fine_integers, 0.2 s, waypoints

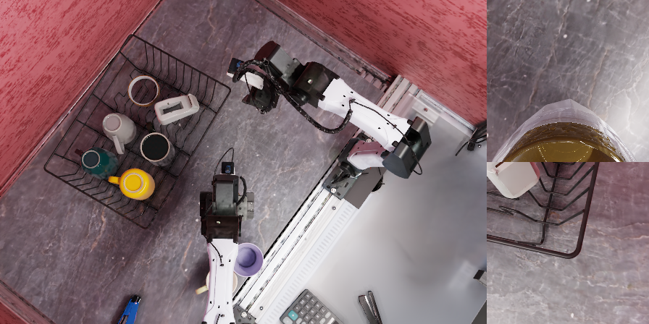R 339 -268 213, 54 18 -82, 34 -94 1, 74. L 222 -11 106, 19 -27 -94, -82 -58 0, 94. Camera 138 38 1352, 9 -12 -99, -80 -60 0
33864,-26794,21253,-28699,-5026,-8995,7431,22239,-1063,10646,26182,-13600,4518,9368

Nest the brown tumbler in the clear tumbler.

33871,-26794,21265,-28696,-5027,-9014,7560,22034,-492,14544,26168,-13595,4550,9434
